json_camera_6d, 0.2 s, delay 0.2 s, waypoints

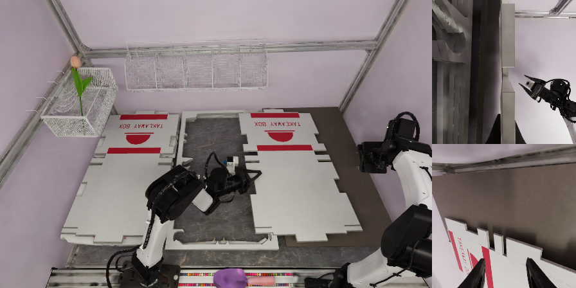R 514 55 815, 6 14 99, -2 99 -14, 46. L 163 117 884, 92 -30 27, 1 -65 -76, 7. Camera 876, -3 -61 -79
{"right": {"position": [0.514, 0.055, 0.815], "rotation": [0.998, 0.010, -0.063, -0.019, 0.990, -0.140], "gripper": 0.046}, "left": {"position": [0.163, 0.117, 0.884], "rotation": [-0.401, -0.697, 0.594, 0.013, -0.653, -0.758], "gripper": 0.007}}

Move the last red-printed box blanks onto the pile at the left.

{"right": {"position": [0.523, 0.050, 0.807], "rotation": [0.999, 0.040, -0.007, -0.040, 0.997, -0.072], "gripper": 0.045}, "left": {"position": [0.161, 0.094, 0.855], "rotation": [-0.401, -0.713, 0.576, -0.051, -0.610, -0.791], "gripper": 0.000}}
